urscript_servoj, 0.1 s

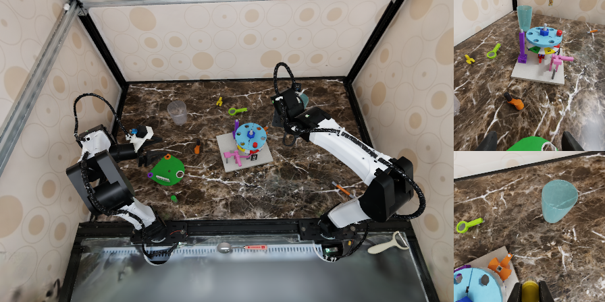R joints 33 86 73 -40 29 36, 368 -165 218, 70 -12 -70, -20 -98 -3, 17. L joints 32 92 60 -78 66 112, 268 288 181, 35 -85 -38, -92 -38 0, 58. Camera -150 43 923, 47 1 -88, -2 -100 -2
servoj([0.5836, 1.4959, 1.2696, -0.7023, 0.5124, 0.6206]) # right
rq_move(209) # right
servoj([0.5632, 1.6128, 1.0515, -1.3618, 1.1497, 1.9464]) # left
rq_move(95) # left

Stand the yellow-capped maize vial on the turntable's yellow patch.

servoj([0.6980, 1.5486, 1.3349, -0.8053, 0.5944, 0.7381]) # right
rq_move(255) # right
